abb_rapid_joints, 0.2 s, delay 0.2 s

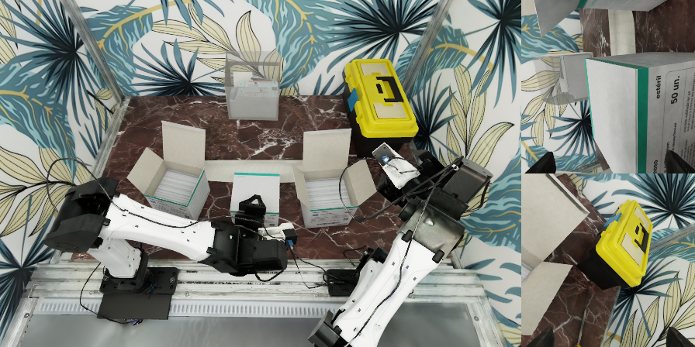R joints -41 27 53 -58 -35 -70, 187 -338 295, 90 -2 -43, 32 -65 69, 80. L joints -91 91 55 -34 -64 21, 145 -9 150, 89 -18 -43, -42 8 -90, 79. Camera -200 -34 832, 56 2 -83, 1 -100 -1
T_ROB_R: MoveAbsJ [-41.4,26.8,52.9,-57.6,-35.1,-70.3], vmax, fine, tool0;
T_ROB_R: g_MoveTo 79.9;
T_ROB_L: MoveAbsJ [-91.2,91.1,54.7,-34.2,-63.6,21.2], vmax, fine, tool0;
T_ROB_L: g_MoveTo 78.9;

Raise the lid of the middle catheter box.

T_ROB_R: MoveAbsJ [-41.0,26.2,52.0,-56.8,-35.9,-70.2], vmax, fine, tool0;
T_ROB_R: g_MoveTo 80.3;
T_ROB_L: MoveAbsJ [-91.0,91.3,54.6,-34.8,-64.6,21.3], vmax, fine, tool0;
T_ROB_L: g_MoveTo 79.8;
